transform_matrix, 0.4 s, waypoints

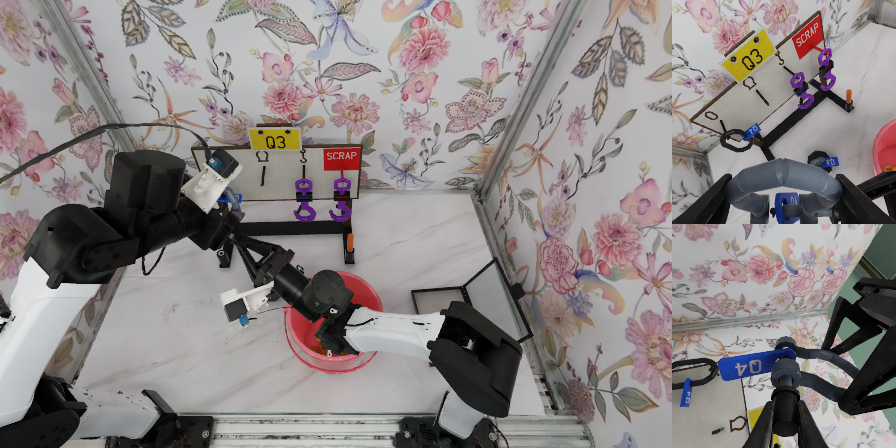R 254 112 360, 52 77 36, -20 -30 93, 17. L 284 140 438, 80 -27 -54, -51 -78 -36, 75. Camera -130 -55 880, 64 0 -77, 0 -100 1
right matrix: -0.830 -0.195 0.522 0.254 0.557 -0.300 0.774 0.112 0.006 0.934 0.358 0.360; gripper: 0.017
left matrix: 0.327 -0.510 0.795 0.284 -0.562 -0.782 -0.271 0.140 0.760 -0.358 -0.542 0.438; gripper: 0.075

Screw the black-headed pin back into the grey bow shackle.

right matrix: -0.845 0.138 0.517 0.260 0.393 -0.497 0.774 0.120 0.364 0.857 0.365 0.365; gripper: 0.015
left matrix: 0.326 -0.512 0.795 0.284 -0.562 -0.781 -0.273 0.140 0.760 -0.357 -0.542 0.438; gripper: 0.033
